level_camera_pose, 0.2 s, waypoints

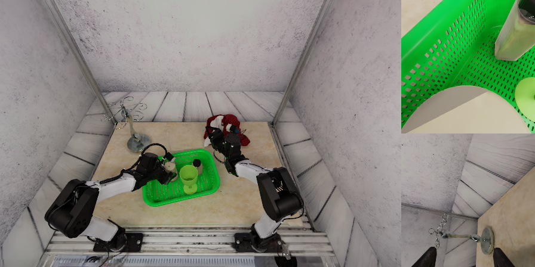R 42 648 591, -53 7 84, 25 96 8, 61. L -164 815 457, 52 69 50, 71 -2 -70, 61. Camera 888, 0 75 67, 100 1 0
R510662398447507584525596508061 L459704364552569550571498430061

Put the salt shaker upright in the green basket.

R510662398447507584525596508060 L460703367552565555573500431055
